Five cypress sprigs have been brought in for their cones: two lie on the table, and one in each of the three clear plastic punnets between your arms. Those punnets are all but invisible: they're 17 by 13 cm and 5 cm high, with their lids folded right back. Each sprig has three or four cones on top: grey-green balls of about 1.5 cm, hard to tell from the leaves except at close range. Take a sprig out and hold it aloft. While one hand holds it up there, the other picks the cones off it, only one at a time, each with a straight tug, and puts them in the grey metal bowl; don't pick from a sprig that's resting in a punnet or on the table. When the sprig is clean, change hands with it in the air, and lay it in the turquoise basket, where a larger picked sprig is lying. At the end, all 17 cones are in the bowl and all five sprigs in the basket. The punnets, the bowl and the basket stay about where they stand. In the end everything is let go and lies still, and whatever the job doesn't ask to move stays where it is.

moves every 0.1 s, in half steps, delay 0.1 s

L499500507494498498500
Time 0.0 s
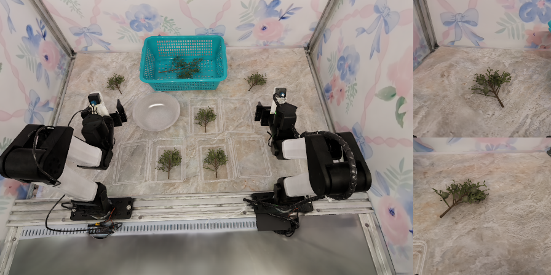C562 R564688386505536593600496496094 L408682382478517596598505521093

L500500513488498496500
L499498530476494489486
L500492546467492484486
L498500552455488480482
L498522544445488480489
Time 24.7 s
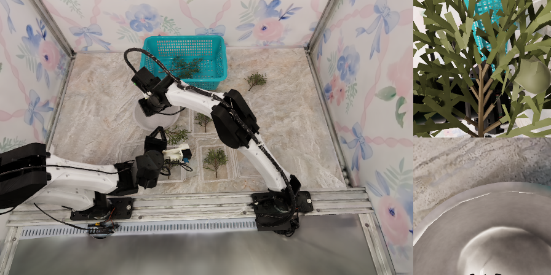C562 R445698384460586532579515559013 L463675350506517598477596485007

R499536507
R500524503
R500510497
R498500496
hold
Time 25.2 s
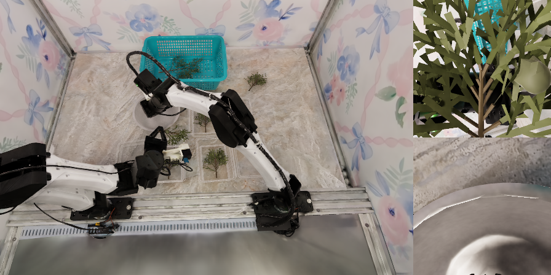C562 R445703386460586530579516560013 L463675350506517598477596485007

R501498496
R500496497
R501494498
R501494498
R501494498
R501494498
R500492500
R500492500
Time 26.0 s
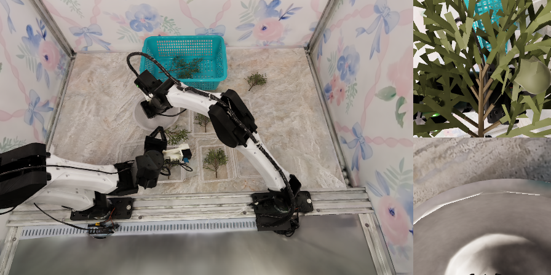C562 R445704385460586530579516560013 L463675350506517598477596485007

R500492500
R500492500
R502492501
R500492500
R500492500
R500494500
R500494500
R500492500500502500514
R500494500500500500512
R499494502500500500510
R499492502
R496492502
R496492502
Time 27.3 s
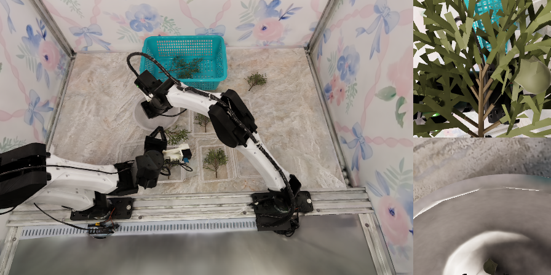C562 R445704385461587529579516560024 L463675350506517598477596485007

R499472502499504507500
R502456501497508510500
R507412495491516518500
R511376489487522526500
R530362475482530529500
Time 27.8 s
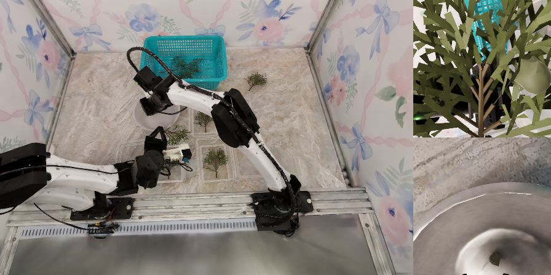C562 R445696384457585530580520556024 L463675350506517598477596485007

R544360463478534531500
R558404449473532525500
R563450443471528518500
R562486440470526512500
R543510458477520507500
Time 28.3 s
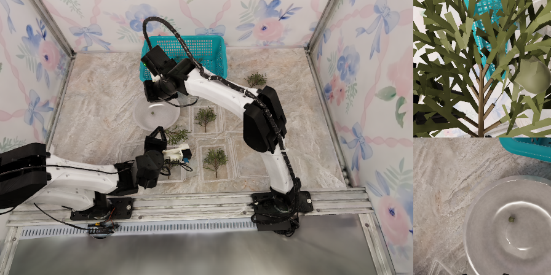C562 R455669375447579530583541537024 L463675350506517598477596485007

R541504461480518510500
R545496456481518511500
R556490445480520512500
R539486460486516512500
R535484459487516513500
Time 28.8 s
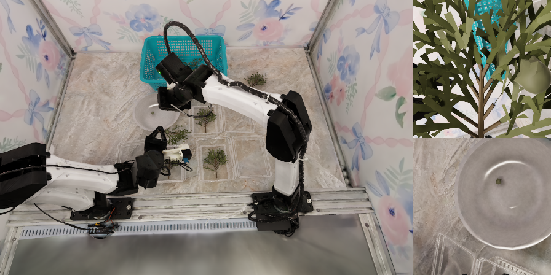C562 R465667366447581526585548524024 L463675350506517598477596485007

R534494453486516512500
R547502437481518511500
R533500452484516510500
R519494444486516512500
R513498434483516512500
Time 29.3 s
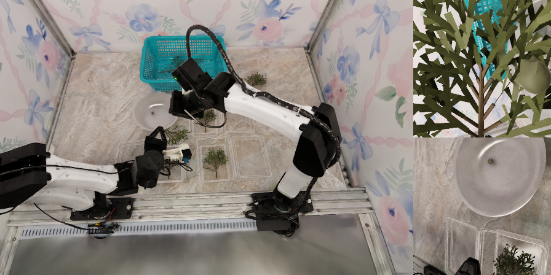C562 R474661357444578527582556511024 L463675350506517598477596485007

R518506422481518511500
R499518423480520512500
R483528434483522512500
R476536459488520509500
R472548491492516504500
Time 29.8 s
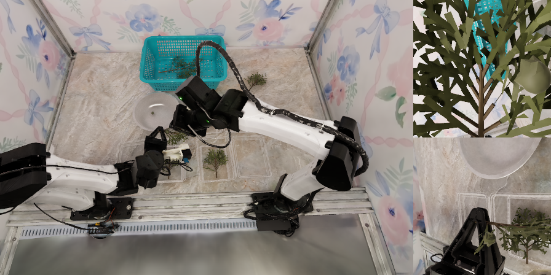C562 R475660340439576522578563499024 L463675350506517598477596485007

R472544516498514503500
R467544525500510503500
R470552522500508497500
R475556519499506494500
R480552515501504496500
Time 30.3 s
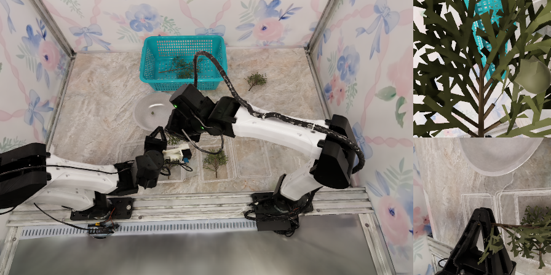C562 R471664341438575524575565493024 L463675350506517598477596485007

R482548514
R482550514
R483550512499502494500
R485550513501502493500
R486548512501502493500
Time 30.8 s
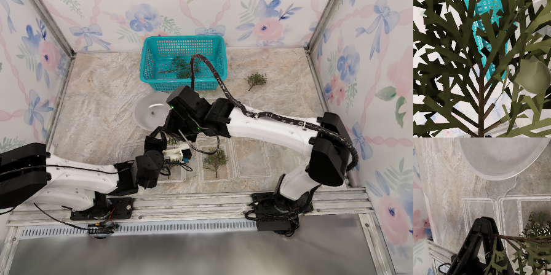C562 R469666342437574524575566493024 L463675350506517598477596485007

R490544510499502494500
R491540508499502494500
R494538508499502494500
R495538506499502494500
R495540506501502493500
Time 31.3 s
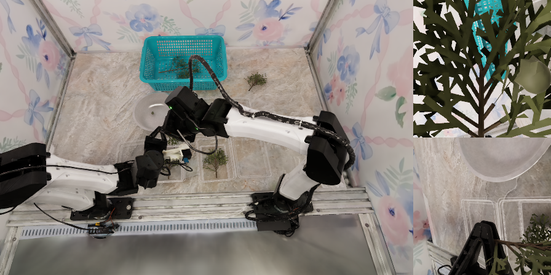C562 R468666342437574525575566493024 L463675350506517598477596485007

R495540506499502492500
R496536505499502492500
R500530503499502494500 L504496498
R502518501 L508494499
L506494499
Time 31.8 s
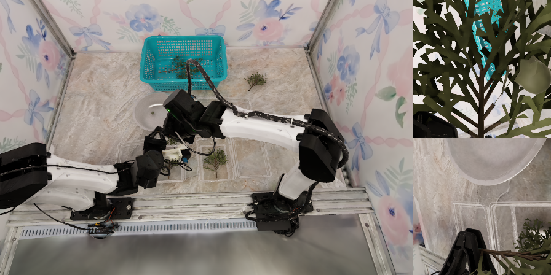C562 R468672343440576525577563492024 L462676350504517598475596485007

R496490499 L506494499
R497490498 L506496499
R498490499 L506496499
R498492499 L503496500
R498492499 L503496500
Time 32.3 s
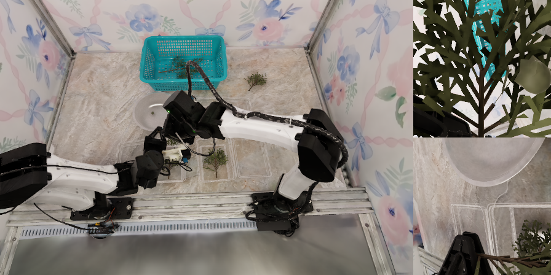C562 R467672343440576525577564492024 L462676350505517598476596485007

R498492499 L502496501
R498492499 L502496501
R498492499 L502496501
R498492499 L502496501
R498492499 L502496501
R501492498
R501494498
R501496498
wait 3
R501498498498500499477
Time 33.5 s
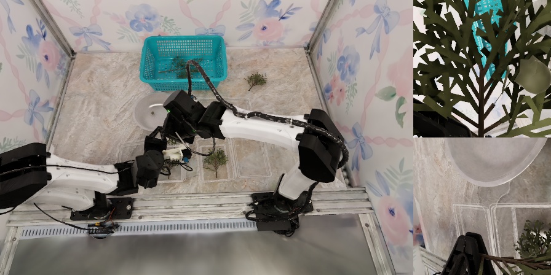C562 R467672343439575525576564492024 L463675350505517598476596485007

R501498498498500499477
R511486476498500499490
R523472454498500499490
R533456435498500499490
R537446420 L494508501498500506495
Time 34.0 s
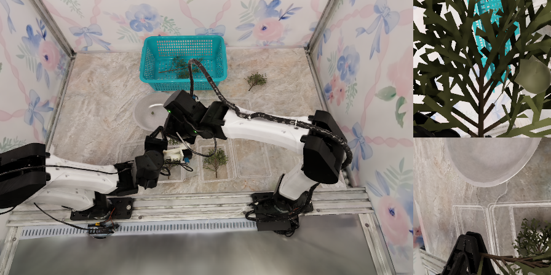C562 R469669343441576529577563490012 L465673350508515598481597487007

R538446406494492501490 L480522502496494515495
R528462410492488501490 L468538505494490523495
R532464408490488500490 L459546506493486528495
R538478438492500494490 L481528498498494516495
R536492454493504489490 L495508496
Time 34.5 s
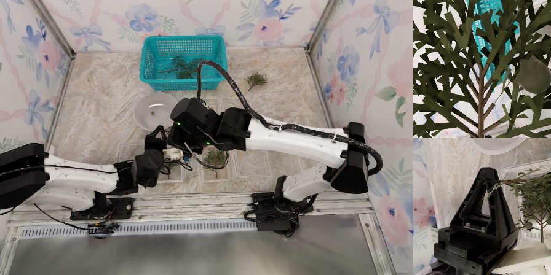C562 R474657327436573525574567494012 L463675350506517598478596485007

R529490469497506490490
R520500523505504491490 L504494498
R512514563510498487490 L506494499
R504526589515492484490 L506494499
R496532599516486482490 L506494499
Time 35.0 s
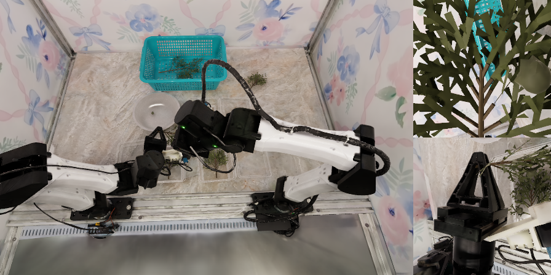C562 R478654326439575524576564494012 L462676350504517598475596485007

R488538593515480481490 L503496500
R489530570512480484490
R481526566513478487490
R476526570515478487490
R472534585515478484490
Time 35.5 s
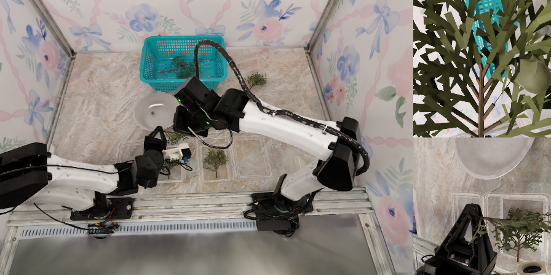C562 R477658343443578525582557506012 L462675350505516599477596485007

R479534572513482487490
R470536568513480487490
R461538566514480485490
R448540576517478485490
R462542564513484487490
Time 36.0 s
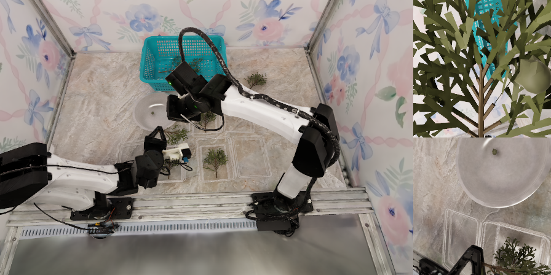C562 R471662354446580525584551518012 L462675350505516599477596485007

R462546559511484486490
R453542560513484487490
R440546567514482485490
R458550554512486484490
R463562550509486482490
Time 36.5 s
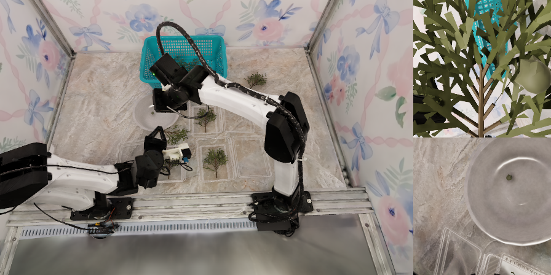C562 R460666365447581525584545531012 L462675350505516599477596485007

R462566552510486480490
R449568562513486480490
R466568550512488481490
R477582543512488479490 L500500500498498483494
R479590540513486477490 L500500500497494465494
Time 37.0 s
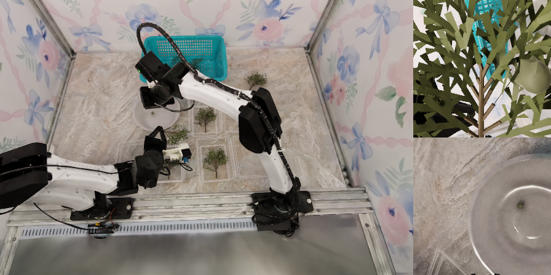C562 R450674373449582526583538541011 L462675350505516599477596485007

R467598548516484477490 L500500500495492448494
R479588540512488479490 L500500500496494456495
R489592530510488480490 L500500500495490438495
R496586522511490483490 L500500500495488425494
R493582522511490486490 L500500500494486417494
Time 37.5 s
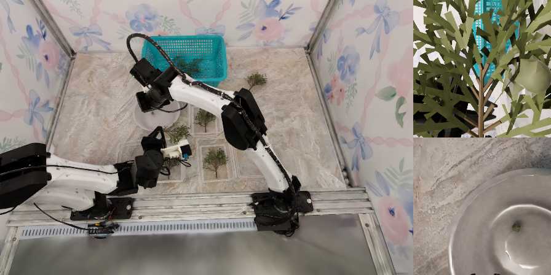C562 R445685378454585527582528550011 L463675350506517598503598483007

R491580521510492487490 L499500502494488427494
R492582517508492486490 L499500502495488425494
R495576513507494488490 L499500502494488427494
R496570512506494489490 L499500502494488429494
R496564512506496489490 L499498502495488435494
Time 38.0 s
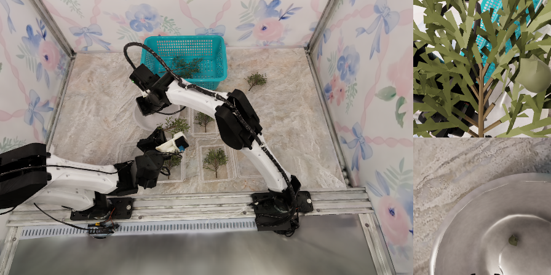C562 R443692380456585529580522556011 L463675350507517598549585482007

R499564512506496489490 L499498502496490441494
R500562510505498491490 L499498502496490454494
R500560510505498491490 L499498502494488429494
R500562510503498490490 L499498502494484404494
R504566508501498488490 L499496502494484407494
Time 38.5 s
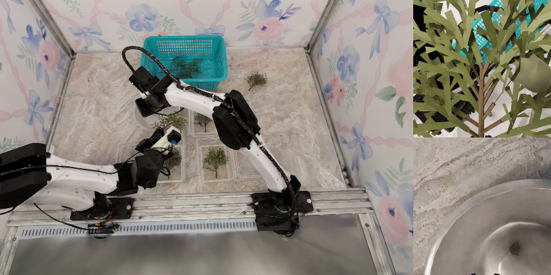C562 R442694381456585530579520558011 L463676350507518598574565483007

R505564507501498488490 L499498502492480387494
R504552508502500491490 L499498502490478370494
R504544508502500494490 L499498502489474352494
R502542507502500494490 L499498502490474345494
R505544507501500493490 L491496505489470355494
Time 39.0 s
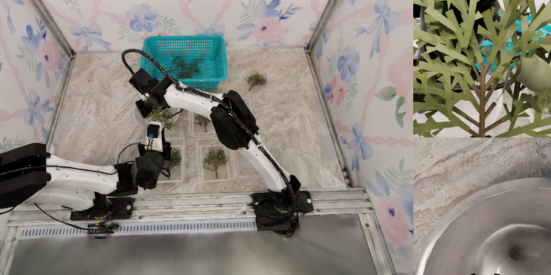C562 R442697381457585530578519559011 L465675349511518598599499489007

R508544503499502492490 L491496505490472370494
R510538500499502492490 L480494510494472407494
R508522499 L481494508498480445494
R503504500 L487494507499486472494
R498494503 L487496507500490487495
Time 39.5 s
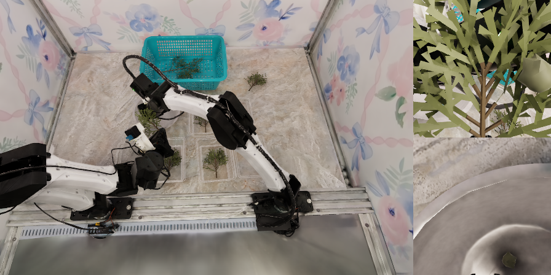C562 R443703382460587530579516559011 L465675349512518598581441501007

R496492502 L488496506501490493494
R497492500 L488496506501492498494
R497494500 L491498505502494501494
R497494500 L495498503
R497494500
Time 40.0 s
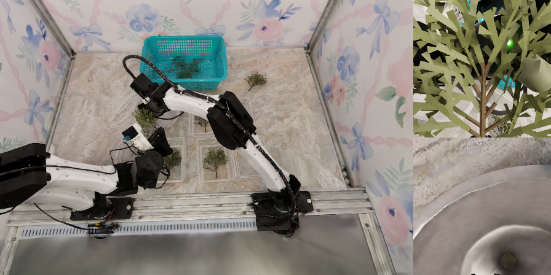C562 R443703382460587530579516559011 L464674350509517598577437504007

R498494499
R498496499
R498494499
R500494500
R499494502
R500496500
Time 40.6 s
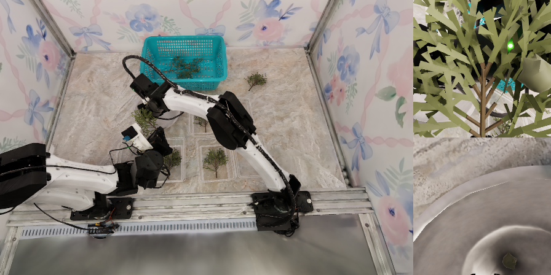C562 R443703382460587530579516559011 L464674350508517598578437504007

R499496502
R500496500
R499494502
R500496500
R499496502
R500496500
R499496502
R500496500
R500496500
R500496500
R500496500500500500514
R500496500500500500514
R499496502500500500512
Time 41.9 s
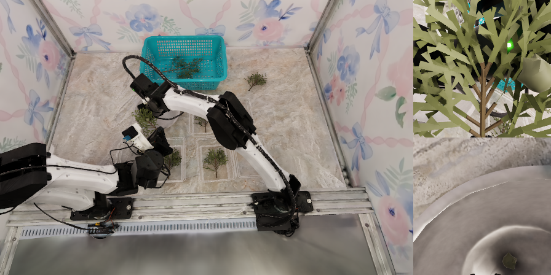C562 R443703382460587530579516559018 L464674350508517598578438504007

R500496500
R499496502
hold
R501482498496504505500
R505470497495508506500
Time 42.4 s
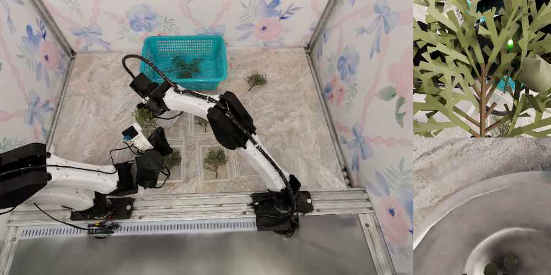C562 R442702382459586531579516559024 L464674350508517598578438504007

R509430492489516517500
R512388491487524526500
R513352490486532535500
R515342487483534538500
R527362478477538533500
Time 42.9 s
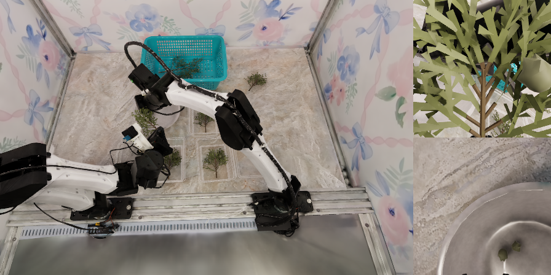C562 R442686381453582533582528550024 L464674350508517598578438504007

R539384470472538529500
R556408455467540523500
R567418441464542520500
R574440431463538514500
R570458430466534511500
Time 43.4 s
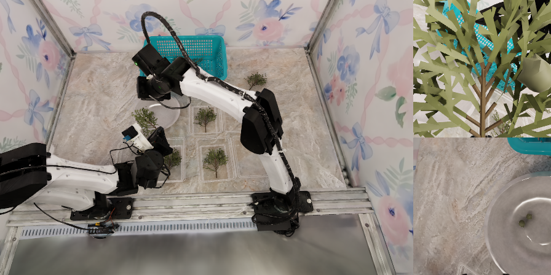C562 R449661374445577534584549525024 L464674350508517598578438504007

R565476429467530507500
R556486422468528505500
R550488417468528505500
R545486416469526507500
R534484415473528509500
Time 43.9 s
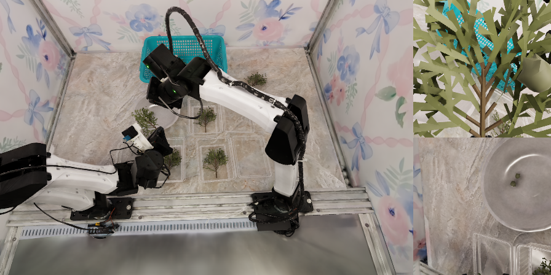C562 R460653361446578530582557501024 L464674350508517598578438504007

R522488413475530509500
R514496424479528507500
R496522444481526505500
R486540466483526505500
R484544485489522501500
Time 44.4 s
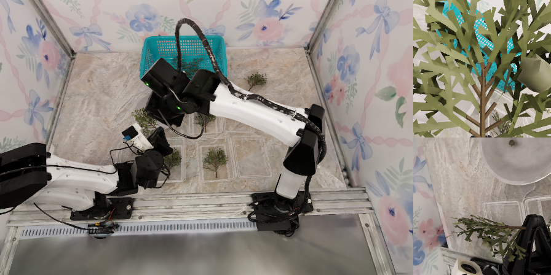C562 R461649345444578527577561483024 L464674350508517598578438504007

R480540502495516503500
R476538517499512502500
R477548523500508500500
R481550521500506497500
R484550520501504496500
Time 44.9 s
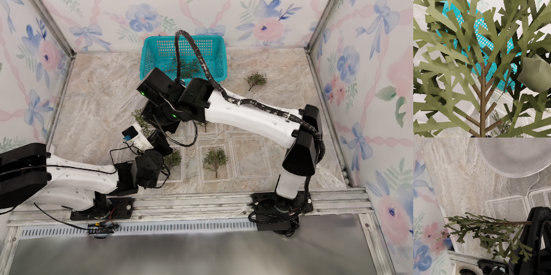C562 R458652343443577528574563476024 L464674350508517598578438504007

R485548519499504494500
R485546519499504494500
R486548517499504494500
R490542515
R492538514
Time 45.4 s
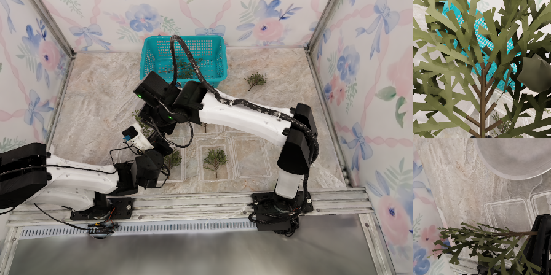C562 R455656344443578528574563476024 L464674350508517598578438504007

R493540515
R495542513499504494500
R497542513499504494500
R499540512499504494500
R500536510499504494500
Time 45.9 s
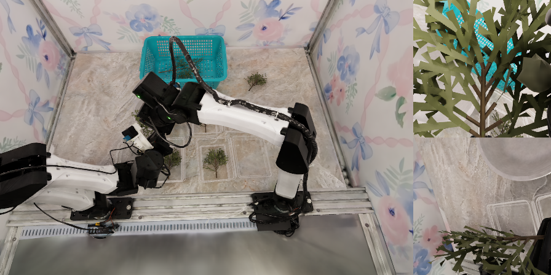C562 R454657345443577528574564477024 L464674350508517598578438504007

R501534511499504494500
R501534511499502492500
R501532511499502492500
R501522508
R503508505
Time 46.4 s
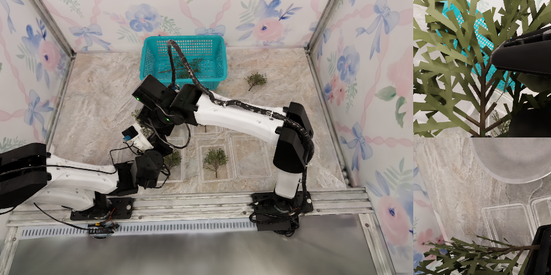C562 R454661346445579528575561475024 L464674350509517598578438504007

R503500502
R503500502
hold
hold
hold
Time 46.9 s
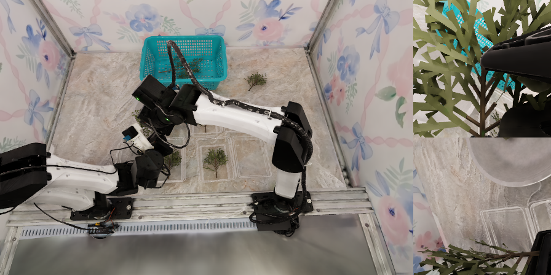C562 R454661347445579529575561475024 L464674350509517598578438504007

hold
R504492498500500500494
R507484501500500500494
R507486501500500500478
R508488499500500500482
R510490497500500497488 L494498501
R510490497498500499488 L494498501
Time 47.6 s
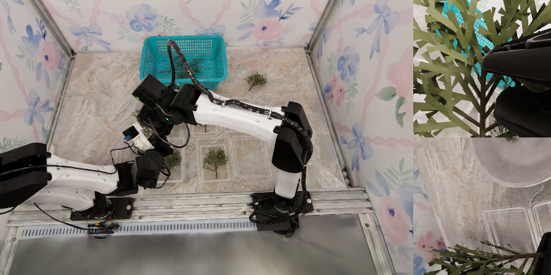C562 R453661347445578529575562475013 L464674350510517598578438503007

R510488497498500499488 L494498501
R514476475 L494498501
R519462454 L494498501
R526440421 L494500501
R532418391 L493500502
R533408376 L489504504
R531404377496496505490 L485510503499494502494
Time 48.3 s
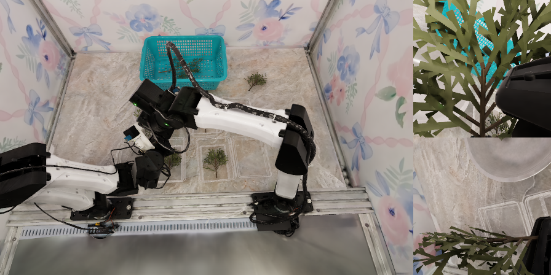C562 R456655335447580529577559477013 L464673350508516598577436504007

R524428430498504506490 L497510498
R520462465499508502490 L502512494496504505494
R517488508501502498490 L504510495496506505494
R515494540505494497490 L504508495498504503494
R513492564510486497490 L505504497
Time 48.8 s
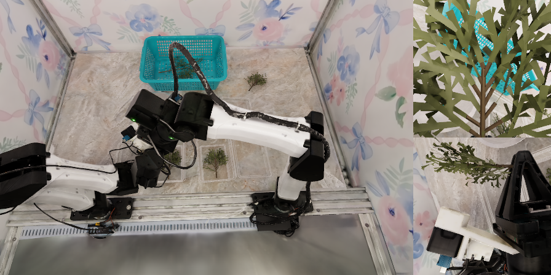C562 R460648329448580529578558477013 L463674350506517598578437505007

R512496578511480496490 L507502498
R506500576512474494490 L506502499
R494500543508474496490 L506500499
R487506543509472495490
R483512550509470495490
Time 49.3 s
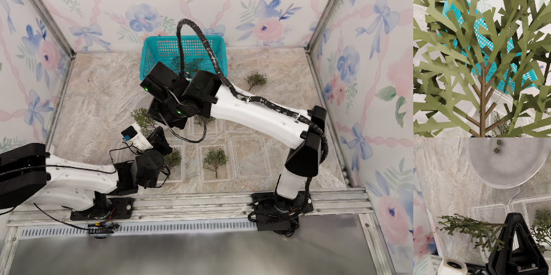C562 R465648345451581532582556485013 L463674350507517598578437505007

R484516566512468494490
R485512555510476497490
R475512551511474499490
R464510553514472501490
R457514568517470501490
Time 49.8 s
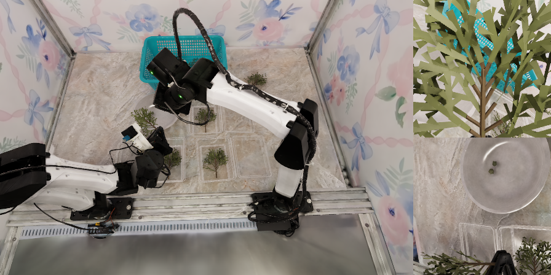C562 R466653357453583530587550498013 L463674350508517598578437505007

R466512557513476503490
R458514556516476502490
R450514557518474504490
R439518569522472504490
R448516556516478505490
